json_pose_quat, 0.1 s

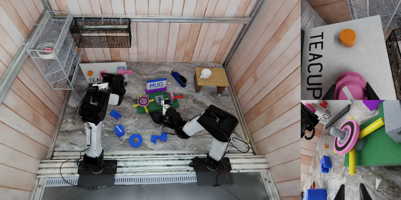R 287 8 58, 61 68 -40, 22 -64 -74, 22. L 520 313 133, 74 67 -11, 21 -7 98, 40. Camera -180 50 950, 54 -3 -84, -3 -100 2
{"right": {"position": [0.287, 0.008, 0.058], "rotation": [0.425, -0.837, 0.040, -0.343], "gripper": 0.022}, "left": {"position": [0.520, 0.313, 0.133], "rotation": [0.211, 0.365, 0.648, 0.634], "gripper": 0.040}}

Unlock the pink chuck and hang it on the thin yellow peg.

{"right": {"gripper": 0.021}, "left": {"position": [0.528, 0.312, 0.133], "rotation": [0.211, 0.365, 0.647, 0.635], "gripper": 0.000}}
